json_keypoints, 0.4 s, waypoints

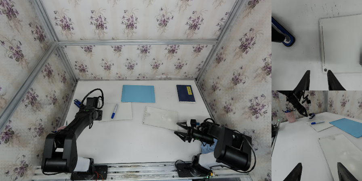R 210 -226 112, 43 89 -14, 89 -44 -9, 60. L 338 308 76, 51 12 -85, 0 -99 -13, 27. Camera -129 56 882, 65 -3 -76, -3 -100 2
{"right": {"points": [158.7, -332.8, 128.9, 174.6, -208.0, 115.8, 245.9, -243.5, 108.3]}, "left": {"points": [276.6, 294.6, 177.9, 338.1, 285.0, 72.6, 337.9, 332.0, 78.9]}}

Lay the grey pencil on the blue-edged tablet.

{"right": {"points": [158.6, -332.7, 128.8, 174.4, -207.8, 115.8, 246.1, -243.6, 108.3]}, "left": {"points": [278.7, 352.1, 266.4, 302.7, 366.3, 147.3, 296.2, 410.7, 160.5]}}
